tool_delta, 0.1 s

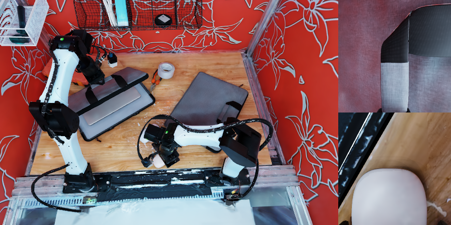R -14 895 254, -15 98 -9, -57 -1 82, 77. L -289 706 537, 17 98 14, 58 2 -81, 18. Camera 916, 1 88 48, 100 -1 0

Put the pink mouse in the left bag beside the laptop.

R497496505502499501492 L500500500500500500482
